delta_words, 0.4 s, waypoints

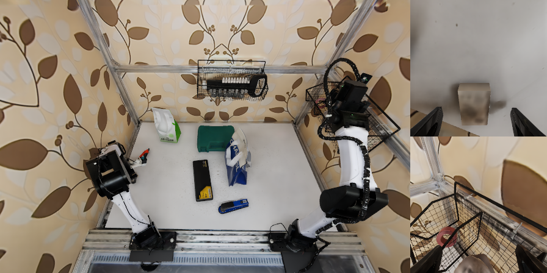R 578 434 551, 70 23 67, 69 -2 -72, 84. L -420 866 428, 2 100 -3, 61 -3 -79, 80. Camera 888, 0 77 64, 100 1 0

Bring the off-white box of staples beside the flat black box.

R tipaway 0 open 1 L right 2 down 6 away 3 tipaway 1 close 1
